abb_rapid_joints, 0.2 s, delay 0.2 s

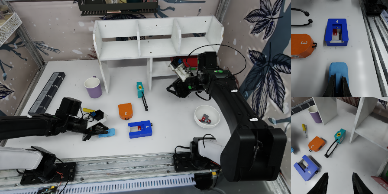R joints -3 57 49 -44 -35 -31, 262 -222 198, 54 55 -64, 69 -73 -5, 40. L joints -29 68 16 0 44 42, 153 87 52, 4 -81 -59, -100 -7 2, 8. Camera -227 -69 712, 65 -5 -76, -8 -100 -1
T_ROB_R: MoveAbsJ [-2.7,56.7,48.9,-43.9,-35.0,-31.5], vmax, fine, tool0;
T_ROB_R: g_MoveTo 40.3;
T_ROB_L: MoveAbsJ [-29.1,68.3,16.0,-0.3,43.7,41.9], vmax, fine, tool0;
T_ROB_L: g_MoveTo 8.3;

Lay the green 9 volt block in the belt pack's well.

T_ROB_R: MoveAbsJ [-2.1,60.1,54.7,-40.6,-19.2,-15.0], vmax, fine, tool0;
T_ROB_R: g_MoveTo 38.9;
T_ROB_L: g_MoveTo 0.0;
